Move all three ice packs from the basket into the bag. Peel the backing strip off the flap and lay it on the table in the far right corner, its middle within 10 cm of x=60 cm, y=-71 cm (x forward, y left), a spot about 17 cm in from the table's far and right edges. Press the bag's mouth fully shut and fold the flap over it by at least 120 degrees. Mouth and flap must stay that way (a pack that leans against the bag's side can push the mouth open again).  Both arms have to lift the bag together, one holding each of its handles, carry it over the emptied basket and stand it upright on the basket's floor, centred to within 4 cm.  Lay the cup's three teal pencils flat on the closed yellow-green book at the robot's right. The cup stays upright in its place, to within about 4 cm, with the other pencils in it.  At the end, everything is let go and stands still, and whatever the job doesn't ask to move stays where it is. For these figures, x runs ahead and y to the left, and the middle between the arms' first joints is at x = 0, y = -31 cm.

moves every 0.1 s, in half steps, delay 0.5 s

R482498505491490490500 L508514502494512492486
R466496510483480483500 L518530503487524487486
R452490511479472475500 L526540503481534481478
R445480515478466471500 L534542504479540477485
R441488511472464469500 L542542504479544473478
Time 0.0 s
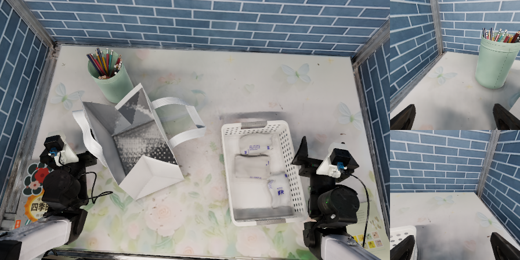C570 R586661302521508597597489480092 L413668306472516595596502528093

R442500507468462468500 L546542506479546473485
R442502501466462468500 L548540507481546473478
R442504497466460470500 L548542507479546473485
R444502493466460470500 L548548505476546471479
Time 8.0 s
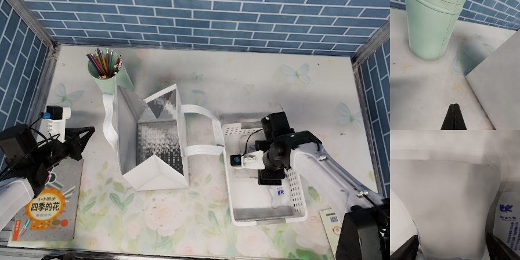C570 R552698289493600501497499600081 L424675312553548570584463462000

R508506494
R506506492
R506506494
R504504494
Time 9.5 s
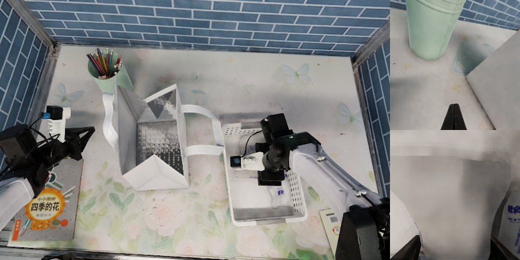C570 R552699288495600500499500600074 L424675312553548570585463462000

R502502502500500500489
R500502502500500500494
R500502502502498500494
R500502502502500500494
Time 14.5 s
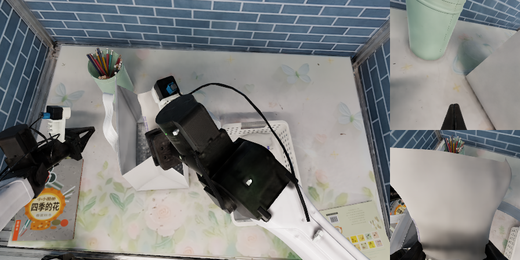C570 R481623293450570551583523550060 L424675312553548570585463462000

R471432512513508525500
R477432513515506523500
R483430513515504521500
R485430513515502521500
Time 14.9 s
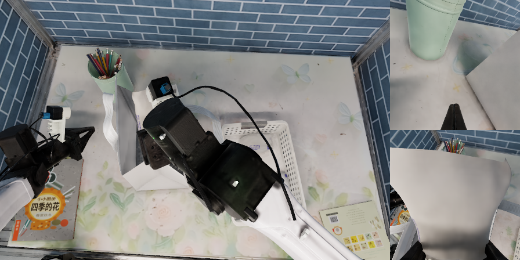C570 R477624293450569552585526546060 L424675312553548570585463462000

R487430511515502519500
R487432511515502519500
R488440509515502517500
R492460506511500511500
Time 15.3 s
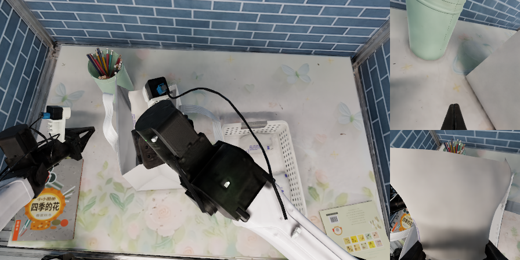C570 R475624293450568554586528543060 L424675312553548570585463462000

R498478500504500506500
R502484498
R504488496
R504494496
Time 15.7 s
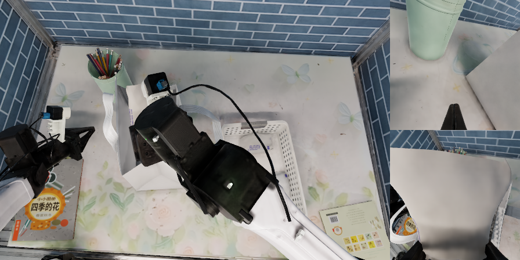C570 R474619295448564556585531544059 L424675312553548570585463462000

R504498496
R504498496
R504498496
R504498496
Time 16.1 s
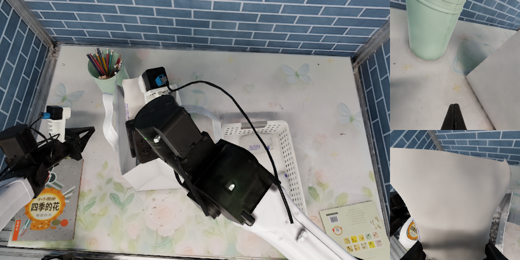C570 R472616296446560558584533544059 L424675312553548570585463462000

R504498496
R504498498
R504498498
R504498498
R504498498
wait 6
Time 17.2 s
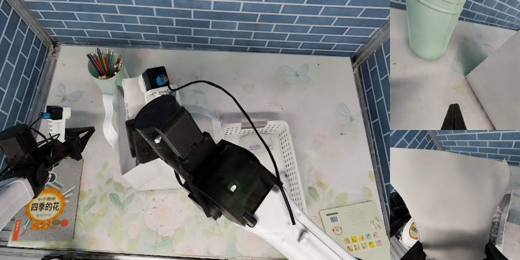C570 R473615295445560559583533544059 L424675312553548570585463462000

R492532500496500498500
R488562501492500496500
R484572501490500497500
R482574503484500495500
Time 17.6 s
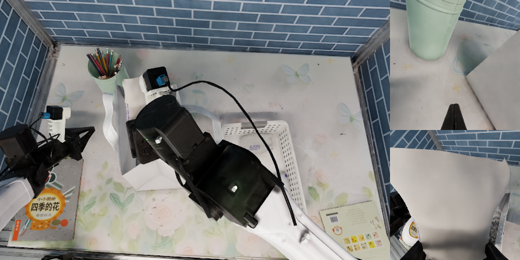C570 R473615295445560558583533544059 L424675312553548570585463462000

R478566507478500495500
R474570507472500492500
R474584507463500486500
R478598503459502484500
R488600499455504484500
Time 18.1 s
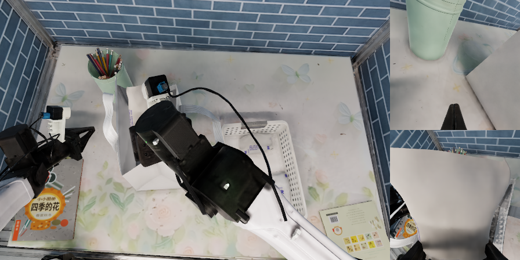C570 R473623295448565556585532542059 L424675312553548570585463462000

R494598498455506486500
R494592496453508490500
R494590496454510494500
R494590494454510494500
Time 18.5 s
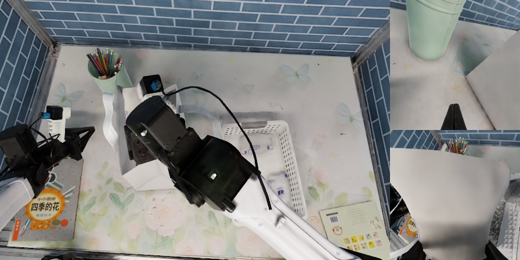C570 R470627295449570550585535539059 L424675312553548570585463462000

R492590494454510496500
R492588494454510496500
R494586492454512496500
R494584492454516496500
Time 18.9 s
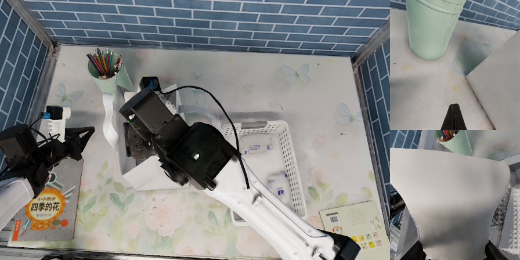C570 R468635295452579538587539530059 L424675312553548570585463462000

R497580490456518496500
R497578488456520496500
R501580488456520494500
R499580490456520494500
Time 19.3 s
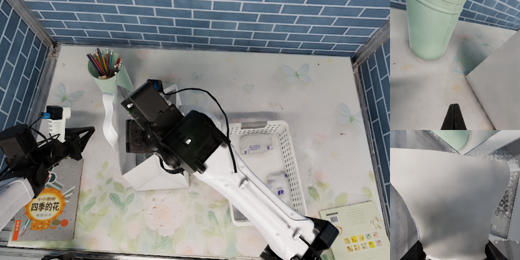C570 R467642295453584527588544518059 L424675312553548570585463462000

R501598488457518490500
R503612486457514486500
R505626484463510478500
R507640486469508474500
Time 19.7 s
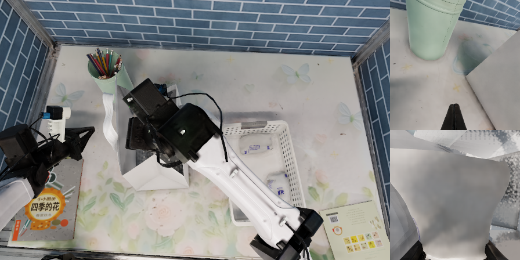C570 R466648295453587517588547502059 L424675312553548570585463462000

R513642489478508467500
R518636491486508465500
R520628497492504464500
R516624495492500466500
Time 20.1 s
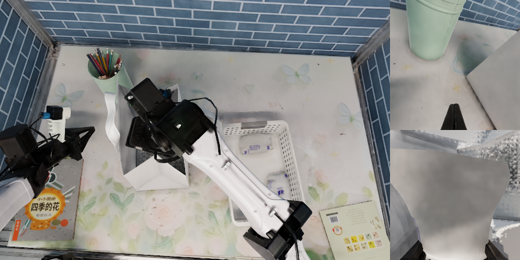C570 R466655294454589509588546488059 L424675312553548570585463462000

R518614493488498469500
R517604489489494473500
R517588487489490479500
R517574483491486482500
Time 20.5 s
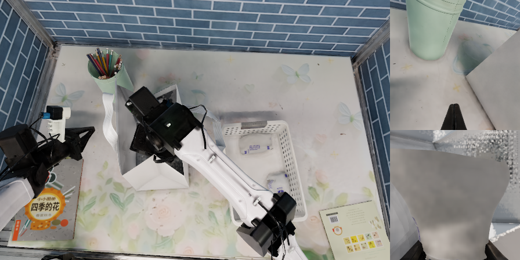C570 R467668294464593504591536481059 L424675312553548570585463462000

R517568481491488484500
R517570481489488485500
R513562481491488486500
R511558483491486488500
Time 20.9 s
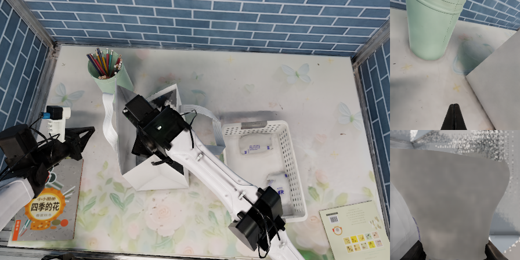C570 R467679294473596502594527481059 L424675312553548570585463462000

R511564481491486488500
R513566479489486489500
R513560479489488489500
R511550481491492488500
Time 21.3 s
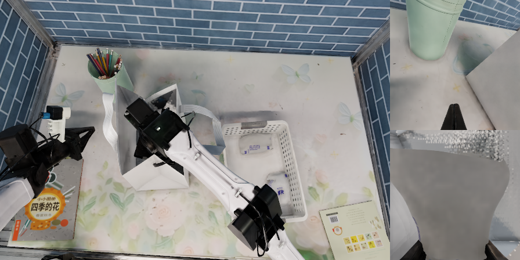C570 R468683294475597501595525484059 L424675312553548570585463462000

R511544483491494490516
R513544481489494489516
R513544481489494489510
R513544481489494489500
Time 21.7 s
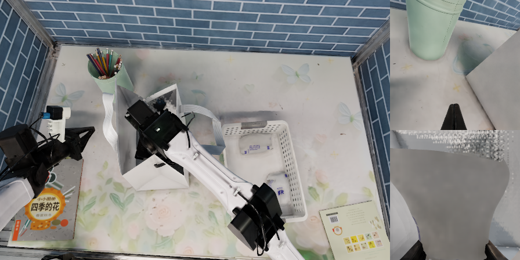C570 R469685293476597500596524488059 L424675312553548570585463462000

R513542483489496489500
R513540483491496490500
R509528487492498492500
R507518490494500494500
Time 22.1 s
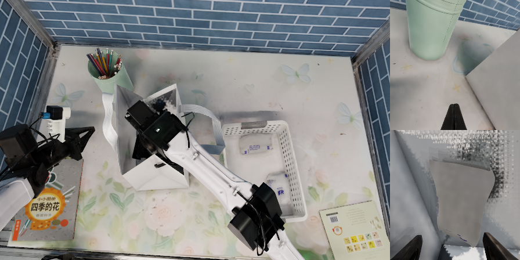C570 R468686294475597500596525489074 L424675312553548570585463462000

R506516494496500496500
R502516496
R500514498
R502514496
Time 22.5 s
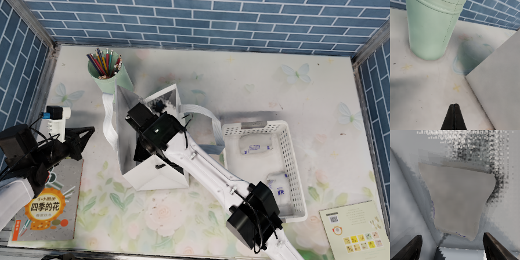C570 R469689292478598498597522491074 L424675312553548570585463462000

R502514496
R502514496
R502512498
R502510500
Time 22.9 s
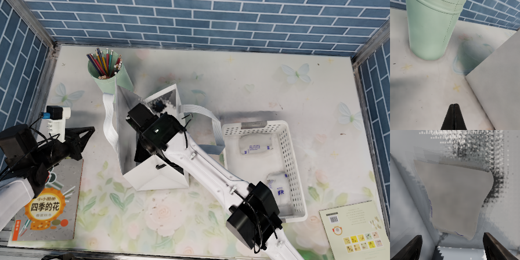C570 R470689292479598497597521491074 L424675312553548570585463462000

R500506500
R500508500
R500486508500514500500
R503466514500526500500
R499436518502532508500
R497406520505534516500
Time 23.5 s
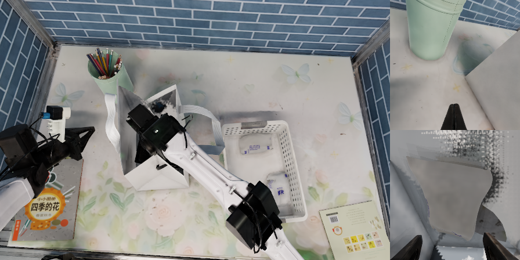C570 R470690291480598496598520491074 L424675312553548570585463462000

R491374515503524528500
R487342513504514538500
R489344515508508536500
R491348519514506531500
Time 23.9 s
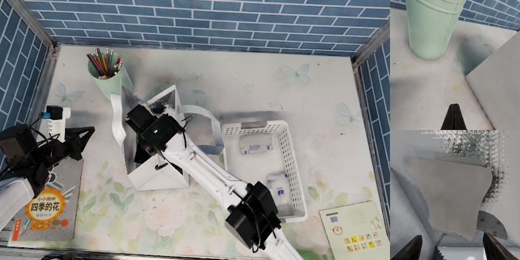C570 R469690291480598496597519486074 L424675312553548570585463462000

R491326519520504533500
R493338514520502531500
R495348514519502527500
R497328514524502531500
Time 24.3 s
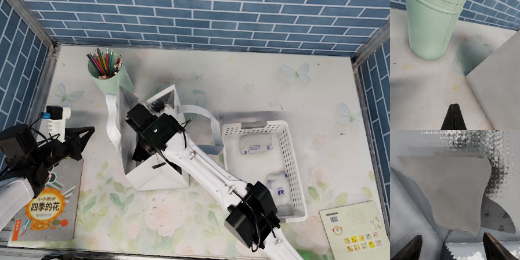C570 R468689290476597493595522476074 L424675312553548570585463462000

R499342514521502527500
R501354514521502525500
R501342514529496526500
R505356512527496523500
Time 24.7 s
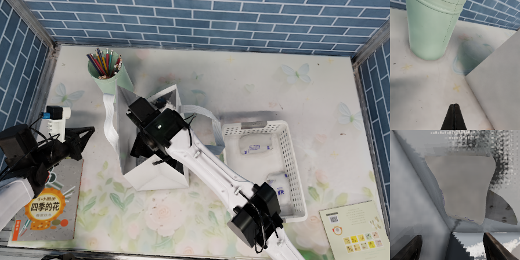C570 R467682291470595493593528476074 L424675312553548570585463462000

R505342512535492524500
R503354512533494522500
R505356514539488520500
R505358518545482520500
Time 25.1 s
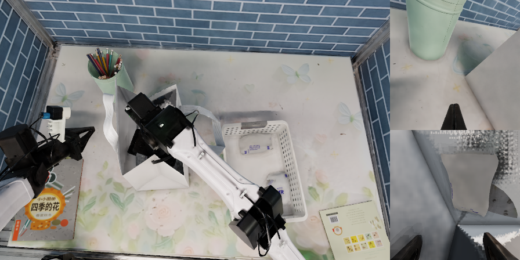C570 R466676292466594495592532477074 L424675312553548570585463462000

R509358518551478517500
R509354516555476515500
R503360516547484518500
R503354516551486517500
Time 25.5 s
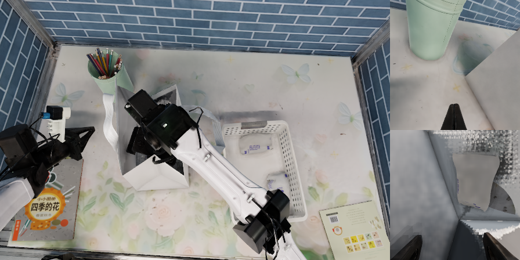C570 R466670292463593498592536482074 L424675312553548570585463462000

R509354514553486517500
R513344511557484515500
R507344512551488519500
R503354516543494520500
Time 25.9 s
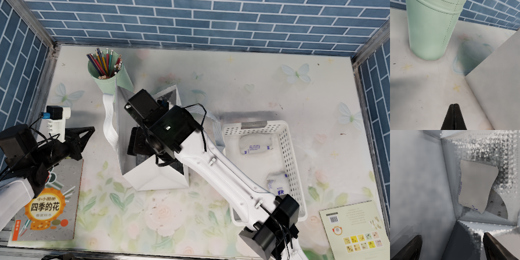C570 R467665293463593505593537496074 L424675312553548570585463462000

R509358514543494520500
R513354511549492517500
R510358507545492518500
R506358508539494520500
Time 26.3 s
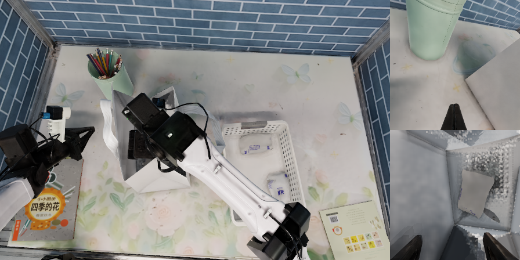C570 R468661293463592514593536508074 L424675312553548570585463462000

R509352512543494520500
R515342509551494521500
R516350505547494522500
R512354505539496522500
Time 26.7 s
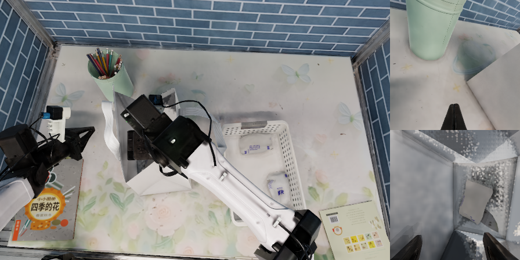C570 R468658293463590522592534516074 L424675312553548570585463462000

R511344511547496526500
R517338513556496527500
R517344509552496527500
R513348509543500526500
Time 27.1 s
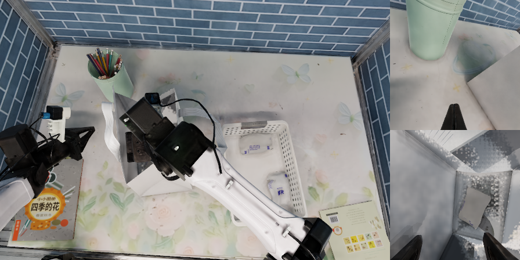C570 R469653294461587529591532524074 L424675312553548570585463462000

R511338517550500529500
R515356515543502526500
R545332514543502526500
R541332512537502526500
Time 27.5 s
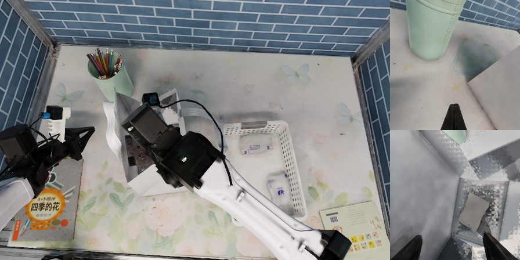C570 R469649293458583537589531532074 L424675312553548570585463462000

R537342510533504524500
R559332513535504524500
R553352513531506520494
R547360512527506521494
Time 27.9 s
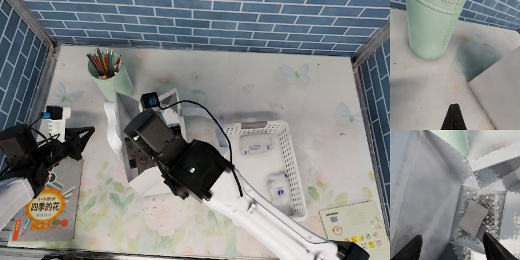C570 R469644294454577544588530538074 L424675312553548570585463462000

R564370501525508517489
R586378495523508511489
R582380494521508511491
R594378493523510511500
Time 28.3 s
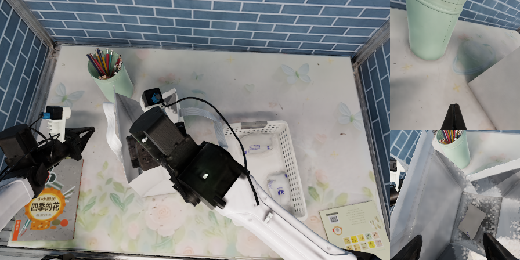C570 R472637294452573548586530541073 L424675312553548570585463462000

R572386492521508511500
R585410485516510505489
R595424485514510501494
R611436480512512497492
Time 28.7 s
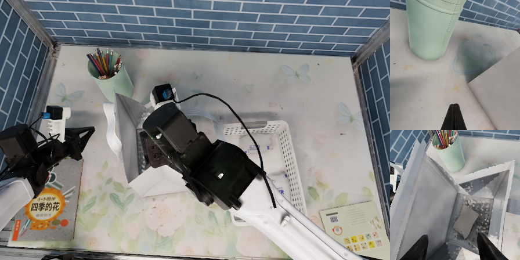C570 R478634295453573550587528540059 L424675312553548570585463462000

R593426483514510501495
R589430483516510501489
R589440481514510497489
R601454479510510493491
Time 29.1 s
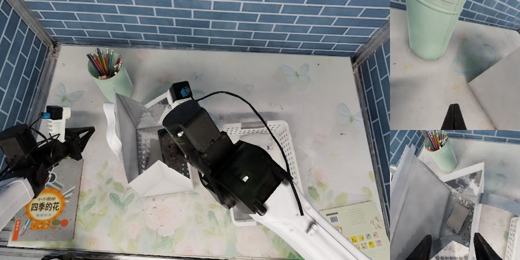C570 R487632294457574551589525538049 L424675312553548570585463462000

R583444484514510497500
R581448482514510497489
R583454480514510497494
R593464479510510493495
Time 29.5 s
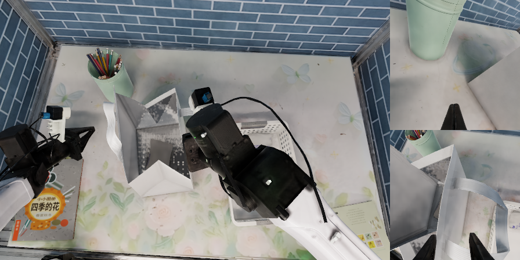C570 R499635292464579550592520534037 L424675312553548570585463462000

R579454486512510497500
R575456486514508495494
R575464482514508495490
R587474479510510491492
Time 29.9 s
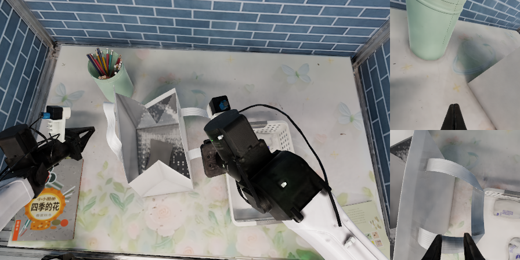C570 R509641290473584547594514530025 L424675312553548570585463462000

R571462486514510495500
R569462486514508493494
R571470484514508493495
R583482482509510489500
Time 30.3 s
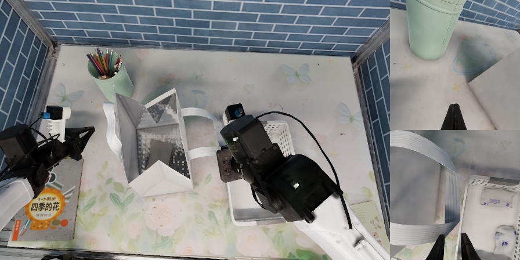C570 R520647287481588543596508527018 L424675312553548570585463462000

R569470488512510493500
R565472489512508493495
R567476488514508491495
R579488484511510487500
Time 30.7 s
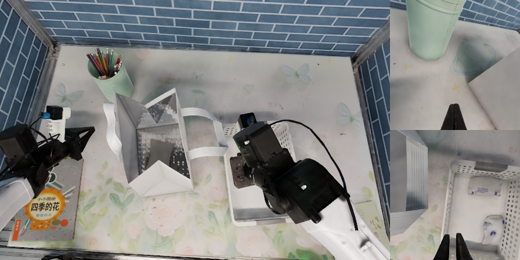C570 R529653284489592539597501523007 L424675312553548570585463462000

R562474491514508491500
R560476495514508491500
R564480493513508489504
R573490488511510487500
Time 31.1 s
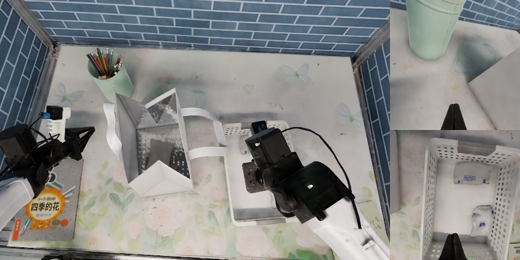C570 R539660281498594533598495520000 L424675312553548570585463462000

R560480495514508491500
R550472503518506493500
R542468508520506495500
R540468508520506495500
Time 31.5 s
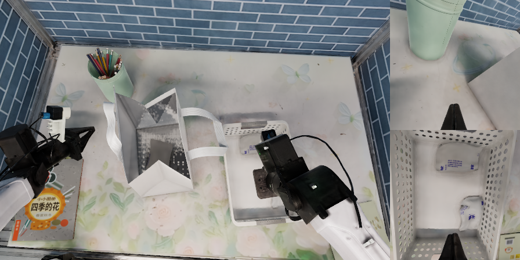C570 R549667277507596527598488517000 L424675312553548570585463462000

R536466508518506495500
R531462510520504495500
R527460513520504497500
R525460513520504497500
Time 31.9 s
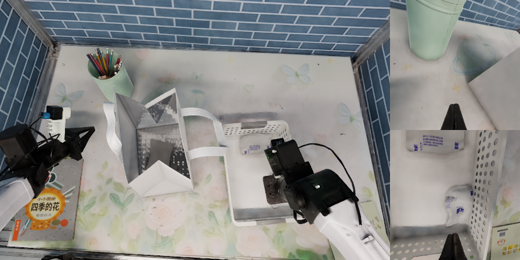C570 R557673273514597521597482515000 L424675312553548570585463462000

R525460513520504497500
R523460513520504497500
R523460513520504497500
R521456515522504499500
